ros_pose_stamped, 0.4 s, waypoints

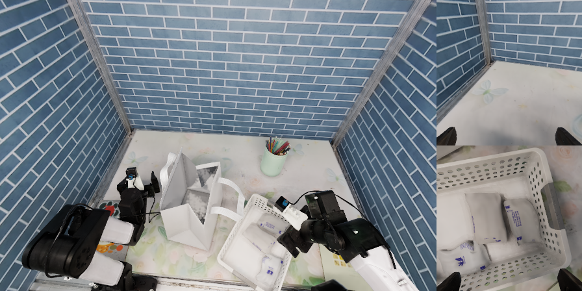R 182 -210 159, 35 30 -89, 76 -64 9, 92. L 353 344 135, 94 30 -14, 31 -95 -2, 92. Camera -82 6 816, 68 4 -73, 8 -100 1
right_pose: {position: {x: 0.1825, y: -0.2098, z: 0.1593}, orientation: {x: -0.877, y: -0.418, z: -0.230, w: 0.060}}
right_gripper: {position: 0.0922}
left_pose: {position: {x: 0.3531, y: 0.3440, z: 0.1352}, orientation: {x: -0.747, y: -0.112, z: -0.646, w: 0.107}}
left_gripper: {position: 0.0922}

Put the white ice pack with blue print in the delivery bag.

right_pose: {position: {x: 0.1306, y: -0.2015, z: 0.1760}, orientation: {x: -0.852, y: -0.484, z: -0.172, w: 0.101}}
